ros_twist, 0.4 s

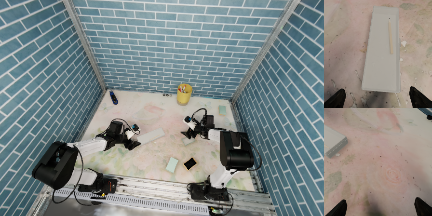R 375 -190 58, 47 67 -57, 86 -49 13, 89. L 273 134 53, 39 -61 -69, -82 -57 4, 84. Camera -122 -42 861, 64 2 -77, 5 -100 2

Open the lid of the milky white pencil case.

right_twist: {linear: {x: -0.005, y: 0.097, z: -0.002}, angular: {x: -0.12, y: 0.02, z: 0.69}}
right_gripper: {position: 0.088}
left_twist: {linear: {x: 0.001, y: 0.004, z: 0.000}, angular: {x: 0.01, y: 0.00, z: 0.03}}
left_gripper: {position: 0.084}
